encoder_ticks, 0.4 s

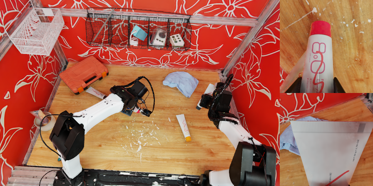R joints -5 85 48 3 -4 13, 424 -336 136, 82 -2 -57, -18 -96 -23, 33. L joints -39 105 86 -52 -19 75, 351 83 122, 44 6 -90, -84 37 -39, 40. Camera -85 25 883, 56 1 -83, 5 -100 3
1993,3013,2589,2078,2006,2200,33,1604,3239,3022,1457,1833,2901,40

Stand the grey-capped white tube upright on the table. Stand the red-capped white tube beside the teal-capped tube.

2046,3049,2431,2540,2051,2138,5,1553,3398,3217,1377,1646,3056,5
